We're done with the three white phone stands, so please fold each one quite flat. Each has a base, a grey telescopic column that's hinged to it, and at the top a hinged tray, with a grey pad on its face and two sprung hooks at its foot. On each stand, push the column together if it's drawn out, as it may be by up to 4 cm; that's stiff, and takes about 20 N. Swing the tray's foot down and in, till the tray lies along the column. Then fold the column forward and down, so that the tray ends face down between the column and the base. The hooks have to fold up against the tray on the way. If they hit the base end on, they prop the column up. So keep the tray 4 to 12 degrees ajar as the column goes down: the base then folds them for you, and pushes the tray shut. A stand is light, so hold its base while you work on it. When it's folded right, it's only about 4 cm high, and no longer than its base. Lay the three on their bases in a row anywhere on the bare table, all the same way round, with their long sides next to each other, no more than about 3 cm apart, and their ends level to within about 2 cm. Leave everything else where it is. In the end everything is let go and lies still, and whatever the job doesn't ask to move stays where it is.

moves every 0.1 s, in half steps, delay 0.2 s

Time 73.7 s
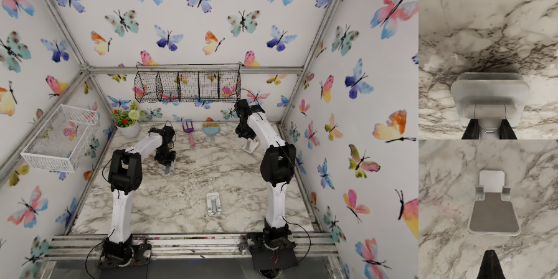C550 R552679404523593530581499441000 L444714382500600499600500494021

R515464512512504495500 L496520476487502501500
R514468510511504497500 L496520476487502501500
R511478505507504496500 L496520476487502501500
R506486502 L495520478487502501500
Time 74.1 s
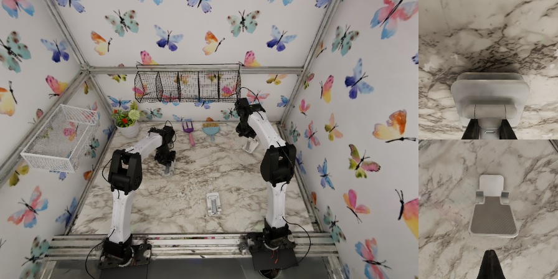C550 R553676405525592532580499440000 L444714382500600499600500494021

R502486501 L496520476487502501500
R498488499 L496520476487502501500
R498492499 L495520478487502501500
R496494499 L496520476487502501500
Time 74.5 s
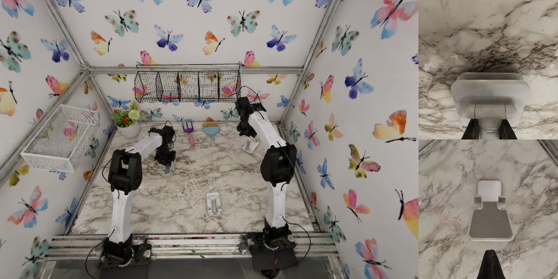C550 R554675406527590533580498439000 L444714382500600499600500494021

R496494499 L496520476487502501500
R498494499 L496520476487502501500
R498494499 L496520476487502501500
R498494499 L496520476487502501500
R498496499 L494520476487502501500
R501496498 L496520476487502501500
L496520476487502501500
L494520476487502501500
L496520476487502501500
L496520476487502501500
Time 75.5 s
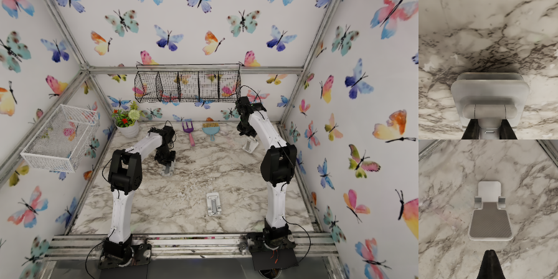C550 R554674406527590533579499439000 L444714382500600499600500494021

R498504499 L496520476487502501500
R498504499 L496520476487502501500
R498504499 L496520476487502501500
R500504500 L497478487494500500490
R500504500 L501436498500500500490
R500504500 L511412476500498500490
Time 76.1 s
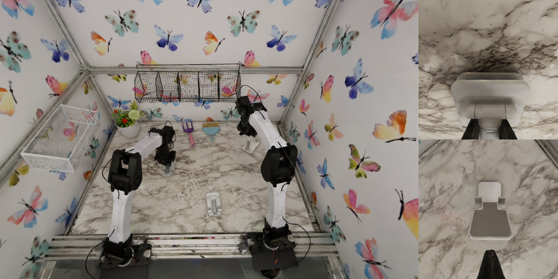C550 R554674406527590534579499439000 L444714382500600499600500494021

R498504499 L522396471509496498490
R498504499 L534410451511494497490
R500504500 L545420438515494498490
R500504500 L553436431516492496490
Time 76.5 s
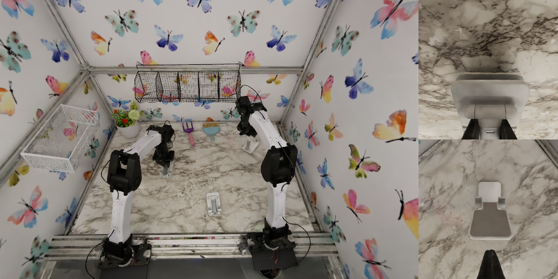C550 R554674406527590534579499439000 L444708376499600492600501496021

L543452462518492496490
R498504499 L541460471520490495490
R500504500 L543462470522490494490
L548460453520490493490
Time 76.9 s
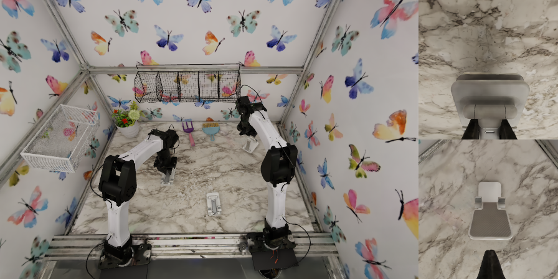C550 R554674406527590534579499439000 L449702363498599489600502496021

L545456472522492494490
L546454475525492492490
L545460471523488492490
L548462451520488493490
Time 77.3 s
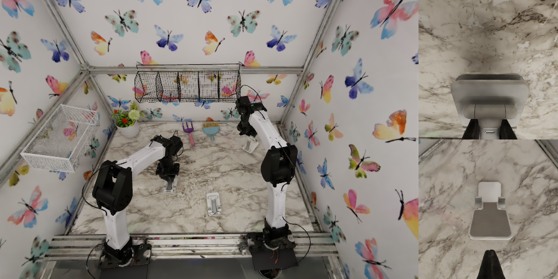C550 R554674406527590534579499439000 L454701352498599489600502500021

L543462470520492493490
L545462471521490491490
L545466464519488491490
L547466446517488492490
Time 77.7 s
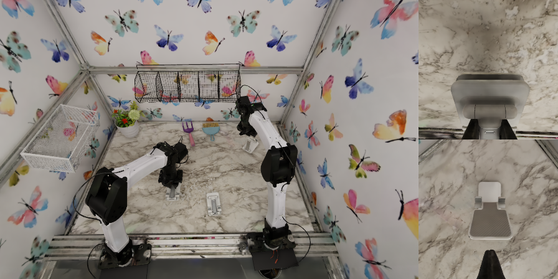C550 R554674406527590534579499439000 L459699342497600491600503502021

L545466464517490492490
L544476466517488490490
L541490463515488490490
L537496460515488491490
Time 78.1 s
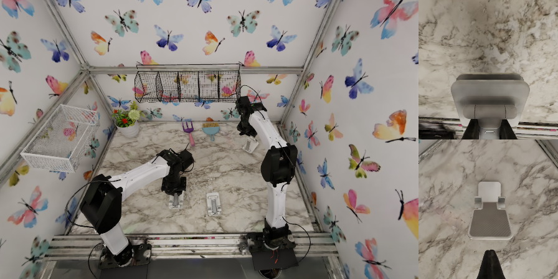C550 R554674406527590534579499439000 L464697332497600492600503505021

L539504479517492490490
L531508506518492486490
L526514519518494486490
L525510523518496486490
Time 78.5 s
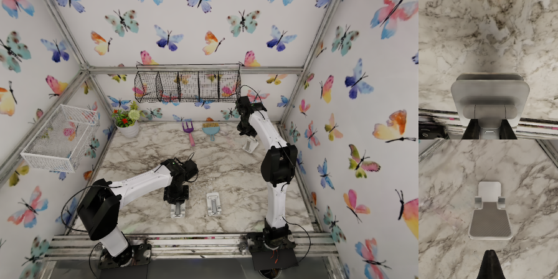C550 R554674406527590534579499439000 L466701323495599491600506508021

L526504526518498486490
L526502526516498488490
L524502525515498490490
L523506523515498490490
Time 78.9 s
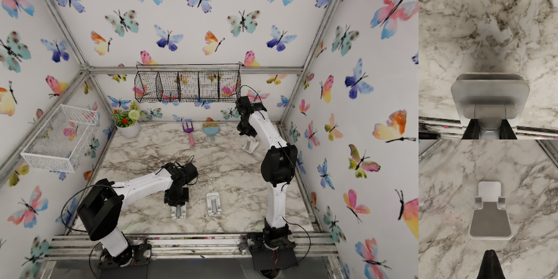C550 R554674406527590534579499439000 L466705323496600492599505510021

L520510520513500491490
L520510520513500491490
L521502522513500491490
L521496522513500491490
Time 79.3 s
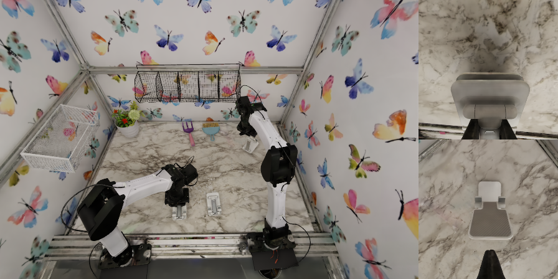C550 R554674406527590534579499439000 L467707324498600493599503511021

L521494522512500493490
L520494520512500493490
L520492520510500492490
L516492517510500494490
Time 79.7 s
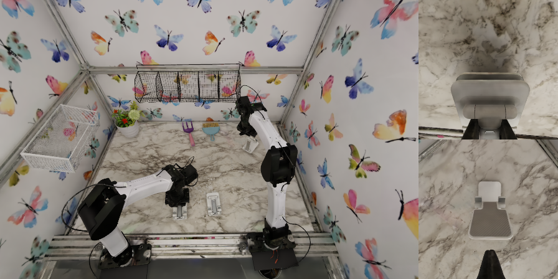C550 R554674406527590534579499439000 L467708324498600494599502511021

L513492514507500496490
L510492511507500498490
L506492508
L505492505
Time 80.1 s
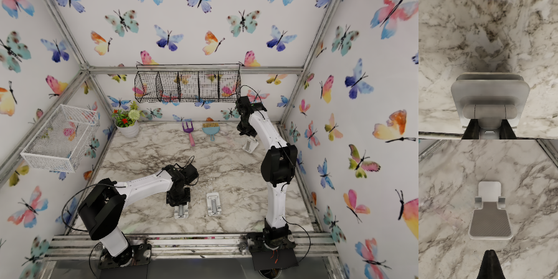C550 R554674406527590534579499439000 L468708325500600496599500511021

L503492505
L501494502
L501496502
hold
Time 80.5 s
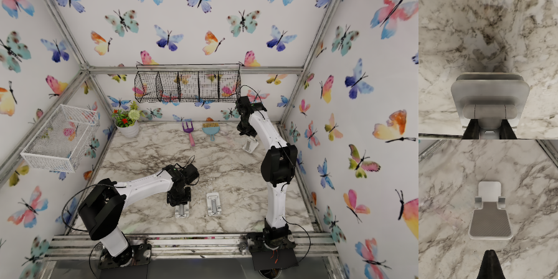C550 R554674406527590534579499439000 L469708326501600498599500511021

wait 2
L500508500
L500516500
L500522500
L497522497
L494528492
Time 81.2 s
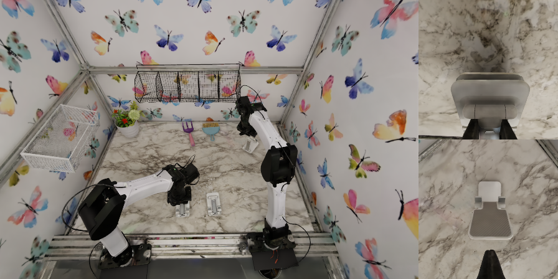C550 R554674406527590534579499439000 L470707327502600499599498511021

L492532492
L492536492
L492538492495500505490
L492538492495500505490
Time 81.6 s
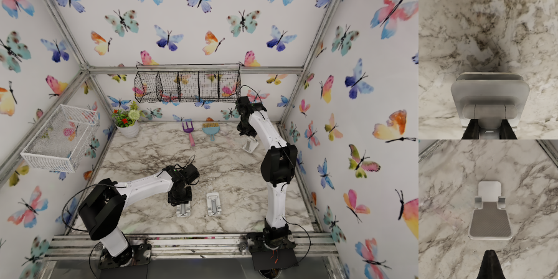C550 R554674406527590534579499439000 L470709327503600501599497511021

L490532491495500505490
L490528489495500505490
L490524489495500505490
L490524489495500505490
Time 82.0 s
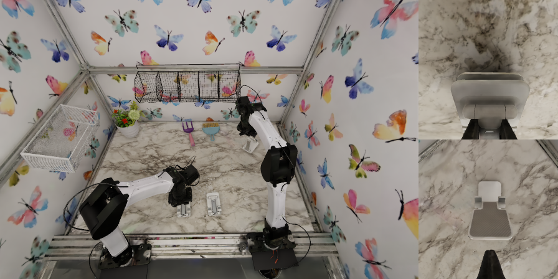C550 R554674406527590534579499439000 L471710328503600501599497511021

L489524489495500505490
L490520489495500505490
L493512494
L499504498
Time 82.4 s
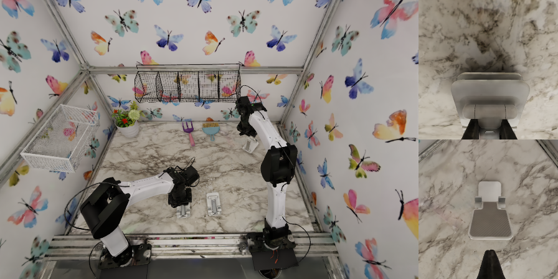C550 R554674406527590534579499439000 L470712327502600500599498511021

hold
hold
R500500500500500500540 L498500499500500500522
R500500500500500500540 L498500499500500500522
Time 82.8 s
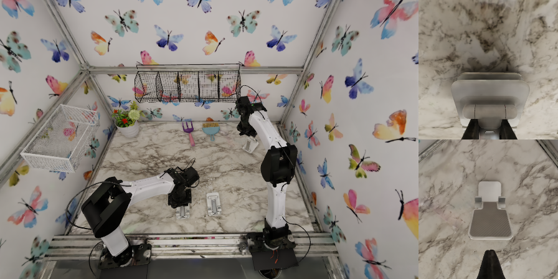C550 R554674406527590534579499439000 L469713326501600499599499511021

R500500500500500500540 L499500498500500500515
R500500500500500500540
R498500499500500500540
R500500500500500500527
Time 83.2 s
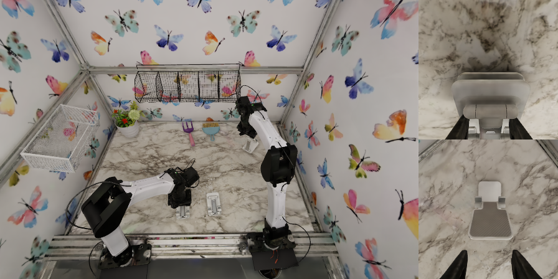C550 R554674406527590534579499439056 L469714326501600499599499511041

R500500500500500500511
hold
hold
hold
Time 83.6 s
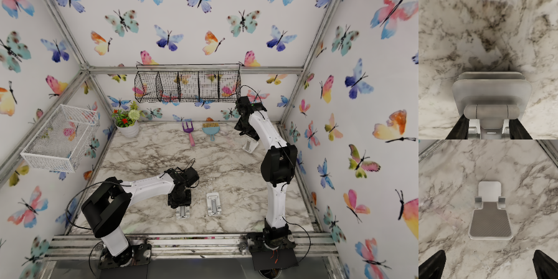C550 R554674406527590534579499439093 L469714326501600499599499511041

hold
L498468501
L495438503
L493410504
L496422507
L471436509506504493500
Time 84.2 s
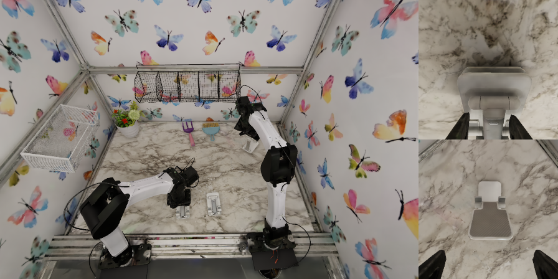C550 R554674406527590534579499439093 L469710326501600499599499511041

L444448510511508489500
L439454513512508487500
L437452519519512482500
L440458523524516481500
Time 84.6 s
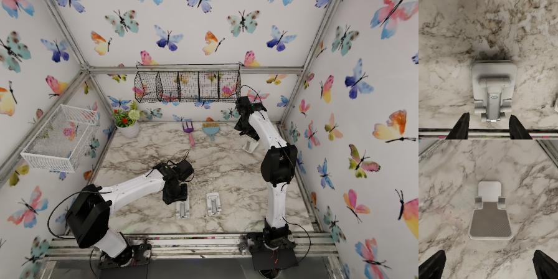C550 R554674406527590534579499439093 L465699328506600504599493511041

L442468522523516485500
L444460531530518487500
L445458535536520489500
L450462532534518490500
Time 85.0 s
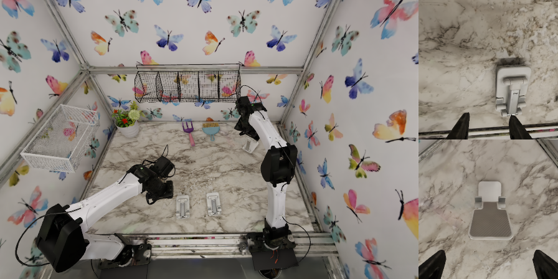C550 R554674406527590534579499439093 L454693330514598515598485508041

L448460534537518493500
L447456538540520496500
L456464534535518499500
L453458537539518502500
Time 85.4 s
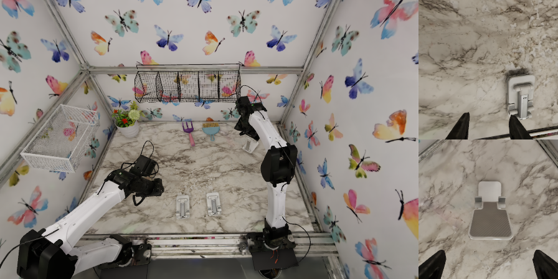C550 R554674406527590534579499439093 L444687334519593530598480501041

L449454538542518505500
L455462536536514505500
L458458534539516510500
L464460536536516512500
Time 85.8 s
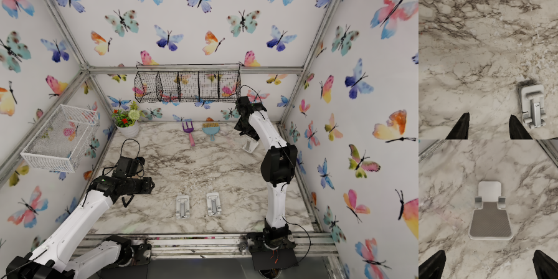C550 R554674406527590534579499439093 L434682337519587545598481495041

L460462535536512512500
L473466530528512510500
L480468530527512509500
L482470528525510509500
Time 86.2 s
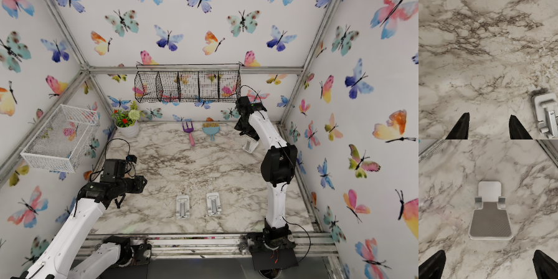C550 R554674406527590534579499439093 L426678340516581556599488490041

L478470527525508509500
L483470525523508508500
L485472525521508508500
L488474524519508505500
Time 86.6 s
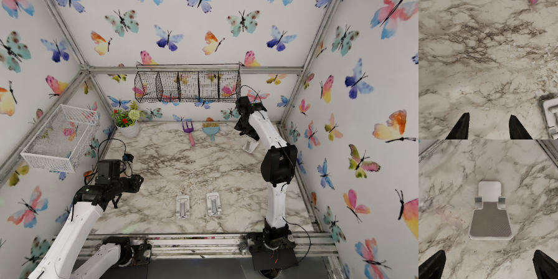C550 R554674406527590534579499439093 L423676342513578562599493488041

L486474523519506505500
L486472523519506505500
L491474520517506505500
L495478519515506504500
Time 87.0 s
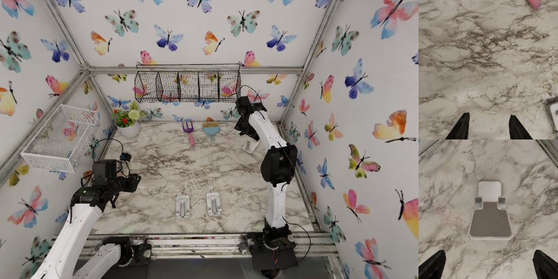C550 R554674406527590534579499439093 L420674343512575565599496487041

L500482516514506502500
L500482516512504501500
L500482516512504501500
L500482516510504501500
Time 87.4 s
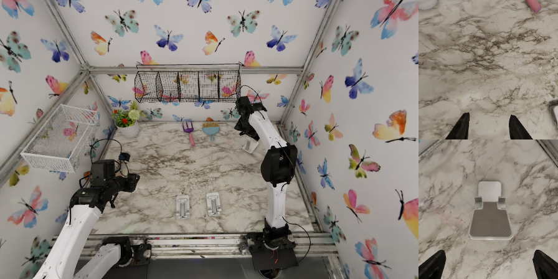C550 R554674406527590534579499439093 L419674343511574567599498486041

L500484515510504501500
L501488511506502500500
L502492507
L501496504
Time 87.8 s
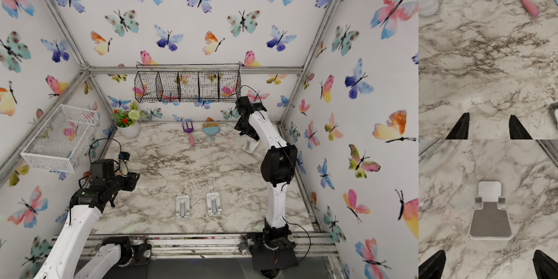C550 R554674406527590534579499439093 L419672345512571569599499485041

L499498502
hold
hold
R510524509
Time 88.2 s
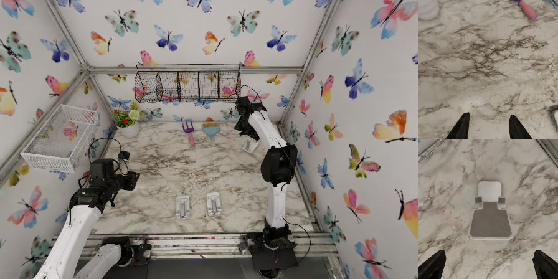C550 R554674406527590534579499439093 L420672346512570570599499484041

R518544517
R523556523
R522544526504502501500
R518534527
R510526523
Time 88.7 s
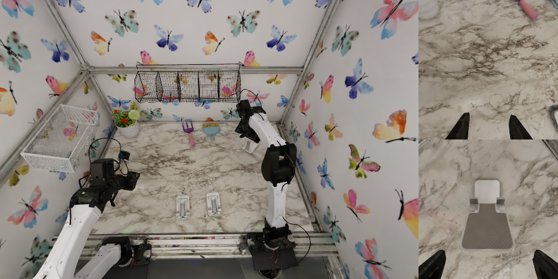C550 R556681407527591532579498438093 L420672346512571570599499484041

R507522520
R508520517
R507518514
R507518512
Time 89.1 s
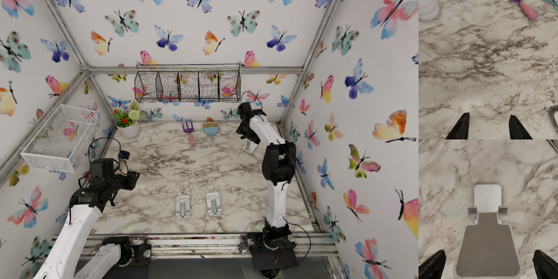C550 R558685410527590533578499438093 L420671346512570570599499484041

R508518510
R508520510
R506516508
R507510506
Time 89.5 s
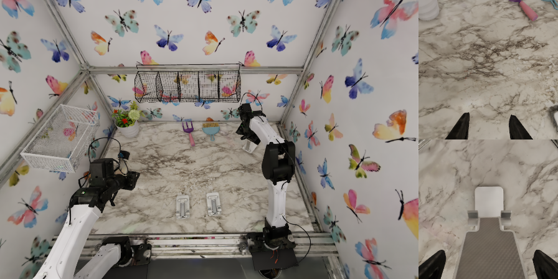C550 R559688411527590534578500438093 L420671346512570570599499484041

R505504503
R503502503
R504500501
R504500501
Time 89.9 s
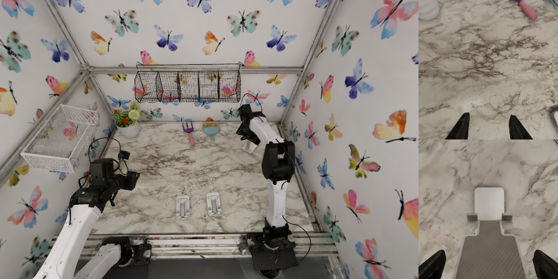C550 R559690412527590534578500438093 L420671346512571570599499484041

hold
hold
hold
hold
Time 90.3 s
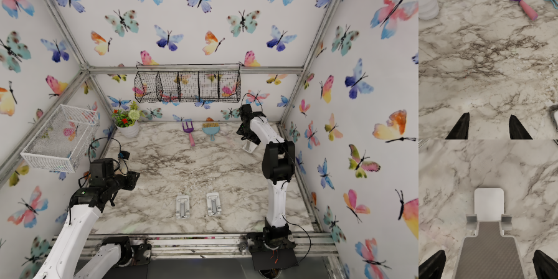C550 R560690412527590534578500438093 L420672346512571570599499484041

hold
R500500500500500500460 L500500500500500500460
R500500500500500500460 L500500500500500500460
R500500500500500500473 L500500500500500500481
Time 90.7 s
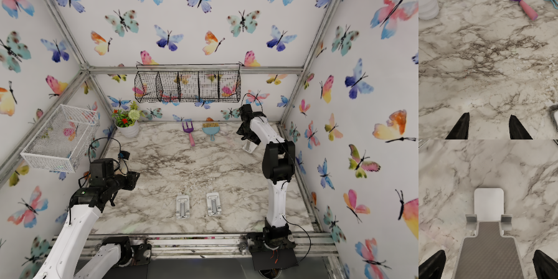C550 R560690412527590534579500438083 L420672346512571570599499484030

R500500500500500500485
R500500500500500500484
R500500500500500500484
R500478500 L527488509496504493500
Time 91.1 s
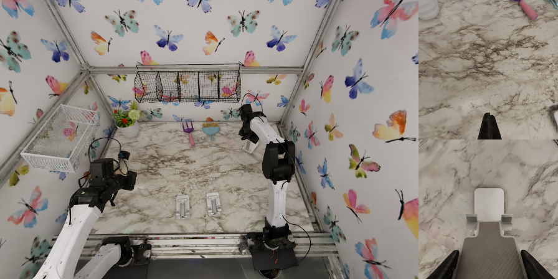C550 R560690412527590534579500438063 L420672346512571570599499484000

R501456498 L553476518491508487500
R499434498 L576466526489510480500
R500438500 L559478518490508483500
R487442486500494500490 L557486511488504482500
R475454471498488499490 L565482511485506479500
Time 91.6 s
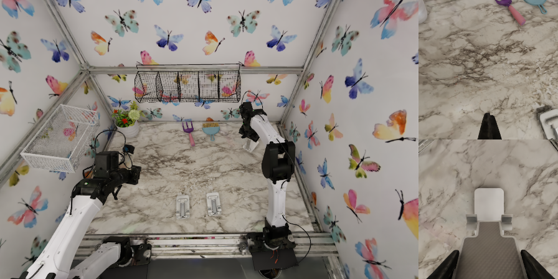C550 R559685412526590534579500438063 L427667350519572567598494480000

R465448462498484499490 L584474518483510477500
R471446470502486499490 L562482514486506482500
R454444457506480500490 L560486510486506482500
R444448446508474500490 L566486509484508481500
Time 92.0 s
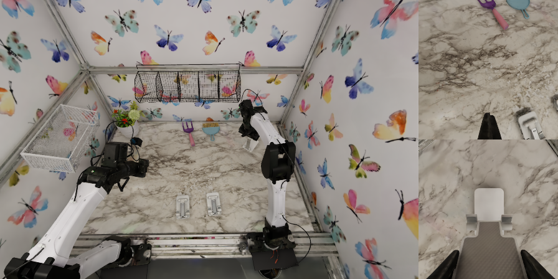C550 R558683410525591532581498441063 L436663354527573562596484476000

R430452436508468502490 L581478515483510477500
R440450459514474504490 L567484512485508479500
R439452465515474504490 L563502512483508479500
R437456463515472504490 L566518515479510478500
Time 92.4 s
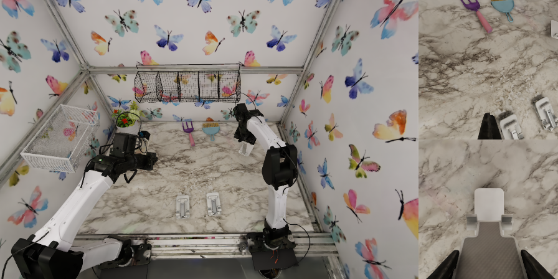C550 R549682401522592532588495452063 L446659357536574557593475474000

R430460452514468504490 L579528523477514477500
R439458463513474506490 L568522516482512481500
R439456465513474506490 L563528519485510479500
R438458461513472506490 L560534522487510478500
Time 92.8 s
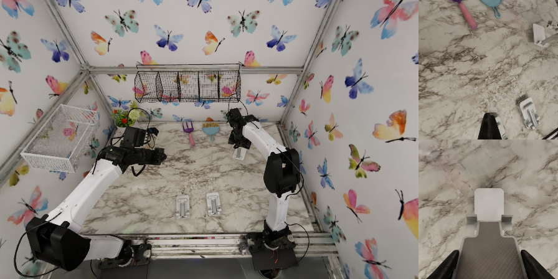C550 R540681393517592535594496466063 L455662361544576548590464473000

R431462449511468505490 L566546532485512477500
R441460457513474506490 L557540526489510480500
R438458461513474507490 L557538526489510480500
R438460459513474507490 L561534527489512479500
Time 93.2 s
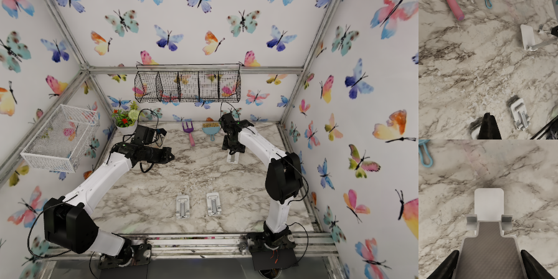C550 R531681386511592537598496480063 L462669365552576539585455475000

R431464449511470505490 L568546532485512477500
R441464457511474507490 L558540524488510482500
R446470461511476507490 L558542522486510482500
R450478464511476507490 L562540523485512479500
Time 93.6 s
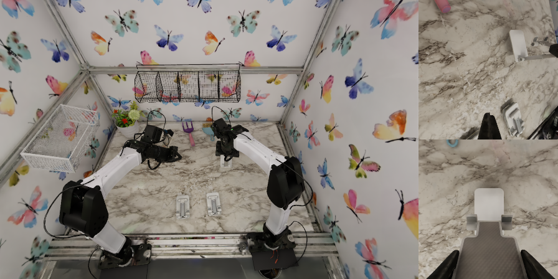C550 R521680378506592538600496494063 L468677370559575531581446476000

R447484459511474507490 L570550531483514479500
R454478469511480507490 L557542519486512484500
R469488486512488509490 L556544515484510483500
R484502500512496509490 L559542518482510481500
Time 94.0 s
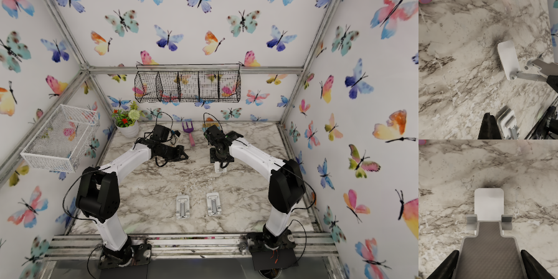C550 R514683371501592538600496507063 L475685375565573523576439478000

R489518501512498509490 L569552527478512480500
R488504505512498509490 L554546514481510485500
R487494511514498510490 L554550508479512486500
R486490513514500510490 L558546509477512484500
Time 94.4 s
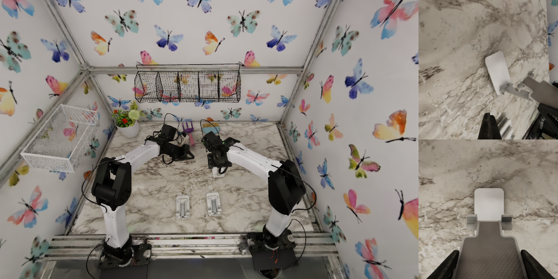C550 R513689369500593538599496510063 L482692380570570515571432481000

R486498513512500509490 L564552517475512483500
R486500513510500509490 L551552501474510487500
R484500512508500508490 L544550491473510491500
R484500512508500508490 L538540489475510491500
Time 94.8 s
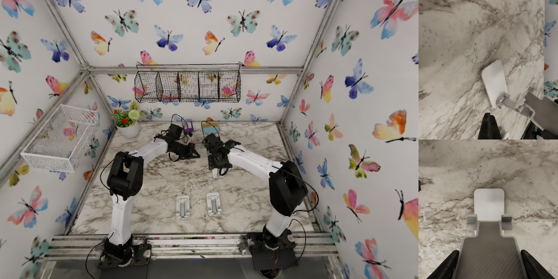C550 R513689369499592540599497511063 L489699386575566508566427483000

R483500510508500508490 L539534494480508491500
R483500510508500508490 L535538486479508492500
R483500510506500508490 L530538481479508494500
R484500512506500508490 L527532482481508495500
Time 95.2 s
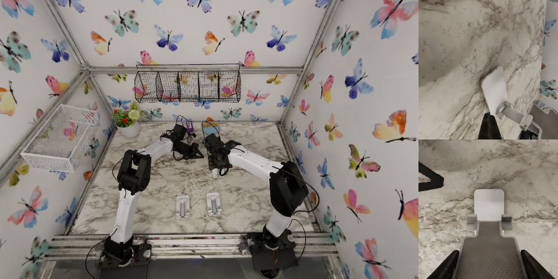C550 R513689369499592540599497511063 L494704389578563502563423487000

R482500512506500508490 L525528482481506495500
R483500510506500508490 L524528479483506495500
R483500510506500508490 L524530479483506495500
R483500510506500508490 L524532481482506497500
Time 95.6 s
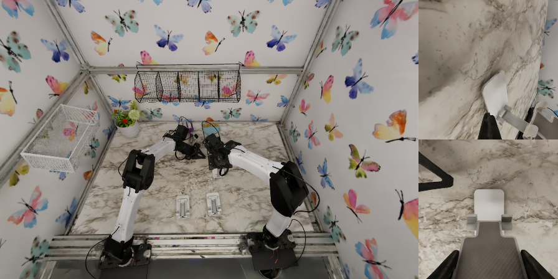C550 R513689369499592540599497511063 L496707390579561498561421489000

R483500510506500508490 L520528478484506498500
R483500510506500508490 L516522477486506498500
R483500510506500508490 L513518473486506498500
R483500510506500508490 L515518475488506499500
